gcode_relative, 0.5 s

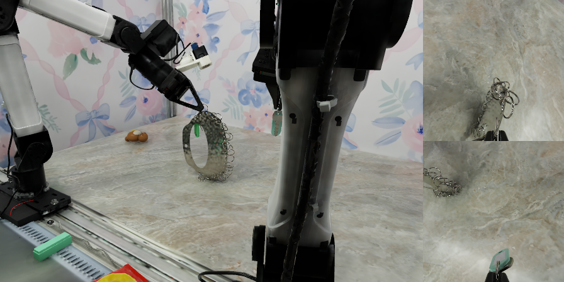R 257 -155 233, 37 30 -88, 33 -93 -17, 2. L 316 85 185, 27 -74 -61, -80 -53 29, 2. Camera -304 -423 361, 76 57 -31, 60 -80 -1

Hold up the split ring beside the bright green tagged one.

T1 G91 G1 X0.0 Y0.0 Z0.0 A0.0 B0.0 C0.0 S0.0
T2 G91 G1 X-29.2 Y-43.8 Z5.9 A-3.7 B-8.0 C-4.4 S0.0
